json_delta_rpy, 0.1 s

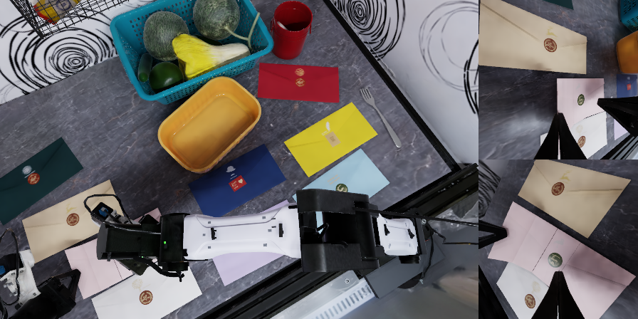R 266 209 48, 26 53 -81, 51 -79 -34, 0. L 264 330 63, 44 -40 -80, -1 -90 44, 3. Camera 138 11 743, 26 -14 -96, -48 -88 0

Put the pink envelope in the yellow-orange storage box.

{"right": {"position": {"x": 0.1, "y": 0.4, "z": -1.1}}, "left": {"grip": 0.00}}
